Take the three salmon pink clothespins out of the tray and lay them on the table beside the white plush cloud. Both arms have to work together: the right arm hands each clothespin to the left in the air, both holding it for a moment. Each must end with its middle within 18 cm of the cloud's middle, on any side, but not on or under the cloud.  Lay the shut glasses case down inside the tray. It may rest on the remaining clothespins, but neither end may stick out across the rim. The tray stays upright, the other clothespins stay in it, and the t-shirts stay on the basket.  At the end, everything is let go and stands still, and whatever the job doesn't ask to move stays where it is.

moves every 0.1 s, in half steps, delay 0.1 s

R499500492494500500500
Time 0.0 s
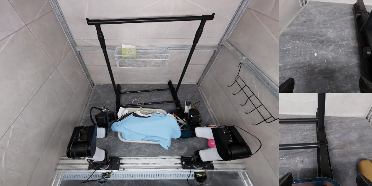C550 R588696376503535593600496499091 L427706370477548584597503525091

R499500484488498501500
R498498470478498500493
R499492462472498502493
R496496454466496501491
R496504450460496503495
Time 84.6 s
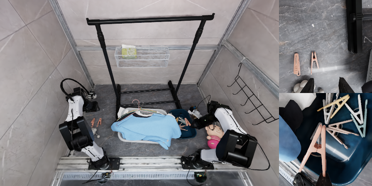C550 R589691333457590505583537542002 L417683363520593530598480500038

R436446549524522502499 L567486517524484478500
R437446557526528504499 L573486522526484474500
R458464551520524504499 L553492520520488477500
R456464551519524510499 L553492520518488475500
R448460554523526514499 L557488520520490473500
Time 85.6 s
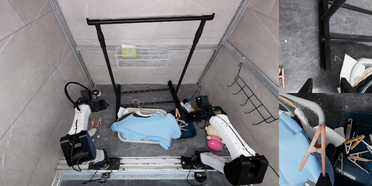C550 R566675342452582531586537535002 L437677368532577555590458506038

R420458544524518532499 L582476506521498462500
R417458542523518536499 L584470509521500458500
R425462540521518534499 L576472508519500459500
R421458538519516540499 L580468504517504457500
R417454538519514544499 L584466501518506453500
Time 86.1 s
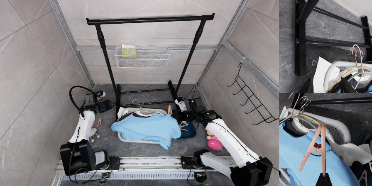C550 R551670344440570540580549535002 L451672368546562563580440502038

R429456535519512540499 L574468500515508459500
R426454528517510541499 L579466494513510457500
R422450524517508545499 L581460490512514455500
R430454521515506541499 L573468488509514461500
R429454516515504545499 L574464482509516459500
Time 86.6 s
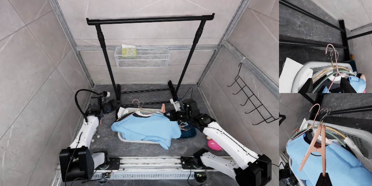C550 R537667344428555542569564534002 L465667366562545564563422494038

R427450514512502549499 L578462478507518456500
R435454511513500543499 L568468477507518462500
R433452507510498547499 L570464471505522462500
R430454503508496549499 L573460468505524460500
R438462501507496543499 L565468469505522466500
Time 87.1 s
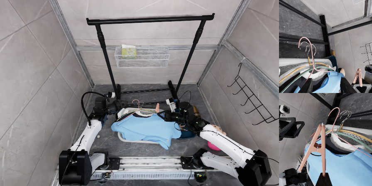C550 R526664342417538541553577535002 L477662363576529558543411488038

R438462495505492544499 L567466461503528466500
R438454493504492548499 L568462457501530464500
R446458492505492542499 L557470460500526470500
R449460488503490542499 L556474456498530472500
R455458486503490544499 L552474456498528474500
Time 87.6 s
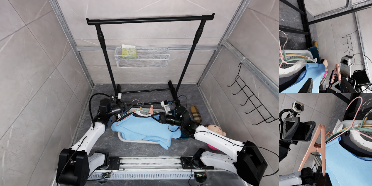C550 R516664339409524533535587534002 L489656357588514546524404484038

R455462484503490542499 L552478454498530474500
R469464490503494534499 L537492465497522482500
R472458496508496531499 L532498478497518486500
R476458498510500529499 L531500484497514488500
R474468498508500525499 L535502485499514488500
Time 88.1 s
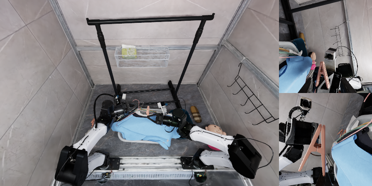C550 R510662336404511527520592533002 L496652352594504535510402483038

R478476498506500523499 L531504486499512490500
R482476503506502521499 L525504488499510490500
R484476503506502521499 L521506490499508492500
R486478501506502521499 L519508489499508492500
R486478501507504519499 L519510489498506494500
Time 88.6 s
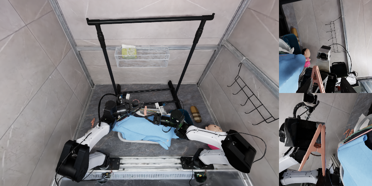C550 R507662336403506524514594532002 L501650350596499529504401483038

R488480501507504519499 L517510491498506494500
R492478501507504517499 L513512493
R496482504507504515499 L506514496
R500482504505506512499 L504516496
R500484504505506510499 L502516496
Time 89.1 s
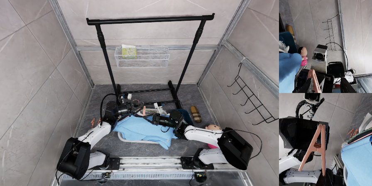C550 R505661335403502523510594533002 L503649349596496527501401483038

R500488504505506510499 L502518496
R500486504505506508499 L502520496
R500484504505504508499 L502516496
R500482504508504507499 L502508498
R500484502506502506499
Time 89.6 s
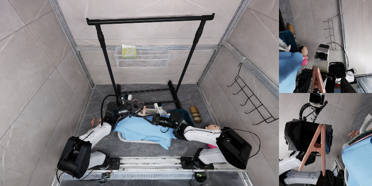C550 R505661335403500525508594533002 L503651349596497527501401485038

R500492502
hold
hold
R500504500
R500504500
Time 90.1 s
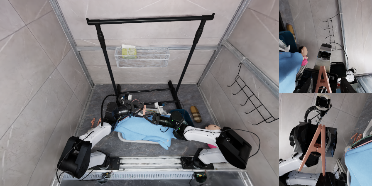C550 R505659336403497525506593535002 L503651349596496526501401484038

R500504500
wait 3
L527504512494500500500
L554506526490500499500
L554502530490500497500
L530484528498496496500
L504472520504492494500
L499470514506494494500
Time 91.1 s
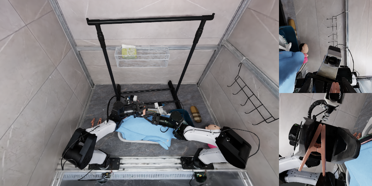C550 R505659336403498526507594534002 L511656351597500524502400492038

L497470512508494497500
L497472510508496497462
L497472510508496497462
R500490498 L497480508504498498482
R500494500 L500482506502498498482
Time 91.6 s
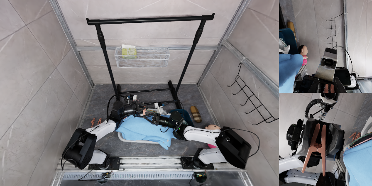C550 R505660336403498526507594533002 L511654351597498525501401490019

R500494498 L500484504502498498482
L500486504
L498488504
L498490504
L498492504
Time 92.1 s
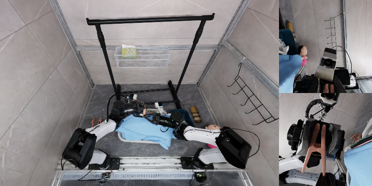C550 R505659336404497526506594534002 L511653352597498525501401489019

L498492504
R498502498 L498494504
R500504498500498498533 L498494504
R502504496500498498533 L498496504
R530506496500502496522 L472498498502496500483
R558504499498506494500 L449510488506498504485
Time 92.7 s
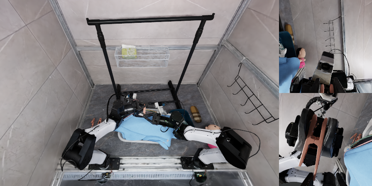C550 R505659335403497525506593536033 L510650353596496528499401490016

R577506520501516484500 L432522497507490515485
R578506548502526476500 L436544503504486522485
R553512546500522478500 L460562501500492526490
R548520554496524472508 L463576507498490530490
R551514564498526468508 L459580513497486534490
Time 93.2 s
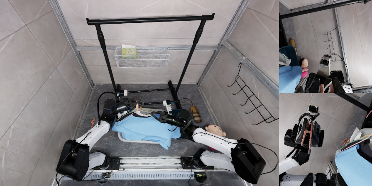C550 R518659340407507535521590537037 L497646357591498542506402481016

R546504558500524474500 L465570511498488530490
R555500560502526472500 L459564511500488532490
R562510559500528468500 L455560515501488536490
R558510555500526472500 L459554513502490532490
R568508557500528470508 L457552511501490534490
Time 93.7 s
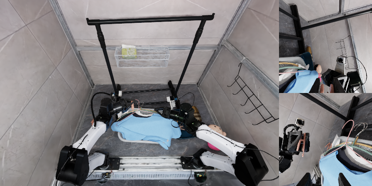C550 R528659350415522548542584535041 L487652362583511555524405482016

R572510558498526468508 L455558507499490536490
R568508553498524470500 L458558505499492534490
R574508552498524468500 L456558505499494536490
R578520550495524465500 L454560502497494538490
R576524548493522465500 L456558501495496536490
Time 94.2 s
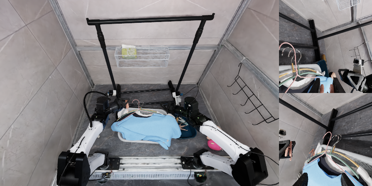C550 R540660359427536558560574530048 L477656366572523565543411485016

R580528548491522465508 L452560498495498536490
R585530545489520463508 L450564496493498538490
R585528541489518465500 L454562494493500536490
R589528537487518465505 L455564490491502537490
R590530533487516465505 L453566490489504537490
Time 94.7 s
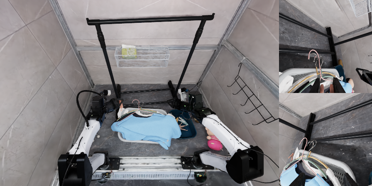C550 R555664367443553563577560519058 L465661368560537571560421490016

R590530531485514465500 L453566490487504537490
R594532527483512465505 L453570488485506535490
R596534524481512464505 L453576484483508535490
R599534520481510464500 L451578482481508535490
R599538514479508466505 L453578480479510534490
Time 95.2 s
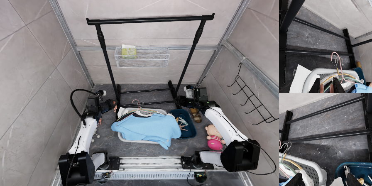C550 R569668372458567561588546511064 L454666368548549573574433496016

R600538510476508468505 L456576478477514534490
R600540508474506468500 L456576476477514532490
R572530504480506476500 L474566478480516523490
R572532498478504478505 L476568472478516522490
R581534494474504478505 L472568472476518522490
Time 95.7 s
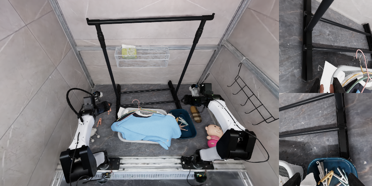C550 R586674375473581552596529505071 L443673367535563569586450502016

R594536497472504476500 L462570471474518524490
R579532496475504480500 L474562474479516518490
R575536488473502482505 L478566468477520516490
R579538484471500484505 L477568466475522516490
R591542485467500483500 L467574463471522518490
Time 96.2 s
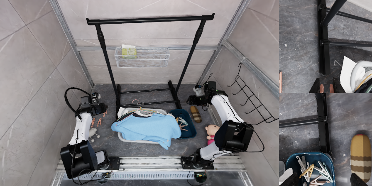C550 R600678375482590541598518503078 L434679365527573563593463504016

R575536484471502486500 L481566466475520514490
R568544477471498488505 L487574465475522514490
R568550475469498488505 L487582465475522516490
R574558476467498487500 L481594464473520516490
R566552479471500490500 L489586463475518512490
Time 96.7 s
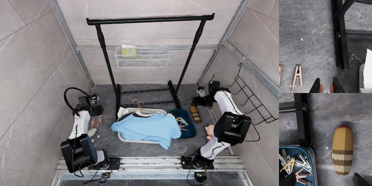C550 R614686374488596526599511504082 L425687363518581555597477503016

R546554479477502488500 L501588464477516508490
R527550484483502489500 L510586469481514507490
R523550488485504489500 L514588473483512507490
R519556489487506491500 L516582475484512505490
R517556491487506491500 L518572477486512503490
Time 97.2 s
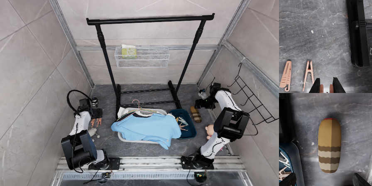C550 R620693372494598518600505505082 L422695361510586551599486504016

R513550491489506493500 L520564479488514501490
R513542493490506493500 L522564480488514499490
R511540493490508493500 L524564478486514497490
R511542493490508493500 L526564476484514497490
R511542493488508495500 L526564474484514497490
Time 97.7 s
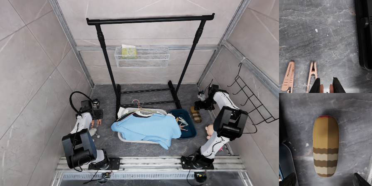C550 R621697372498599517600501505082 L420699361505586551599491505016

R509538491488508497500 L526560474484514497490
R509532491490508497500 L528556472486514495490
R507526489492508497500 L528550474487514493490
R505524488492508499500 L530548472485514491490
R505522488492508499500 L530546474485514491490
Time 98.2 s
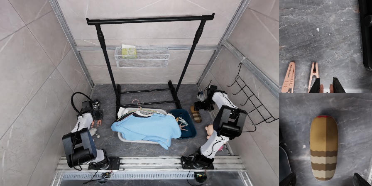C550 R621699372499599516600500505082 L420700361504586551600493505016

R505520488492508499500 L530546474485514491490
R505518490492508499500 L528542474487512491490
R503516492494506500500 L523526482490510493490
R502508494 L515510489496506494490
R500502496 L508502497
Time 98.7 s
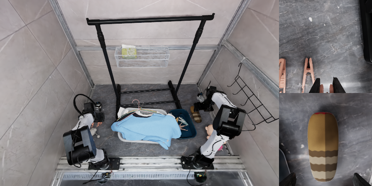C550 R621702371499599513600500502082 L423706358508589545600491499016

L504502496
L502502496
L500502496
hold
hold
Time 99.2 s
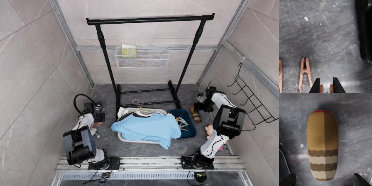C550 R621702371500599512600500502082 L424706358510589545599489498016

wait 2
R499528508 L498522502501496512490
R497556514500498500500 L496546502500494522490
R497558514 L494544504502494524490
R495570518500496500500 L485534511505494518490
R496574524 L476522522509492515490
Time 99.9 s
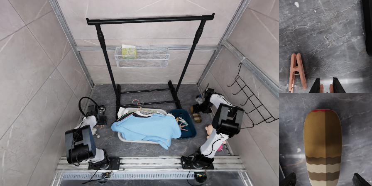C550 R621709371499599511600501502082 L427713355506591541600494497016

R498558524 L478514522509494511490
R498550520 L482512519507494509490
R500536520 L485508517508494507490
R501522516 L485504515508494507490
R501516510 L487502513506496506490
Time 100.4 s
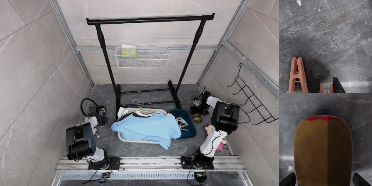C550 R621719374500599512600500503082 L425717356503590543600497498016

R500510504 L487498511504496506515
R498508502 L489496511504496506515
R498508500 L489496509504496504513
R498508500 L489496511504496504500
R498508500 L491496509504496504500
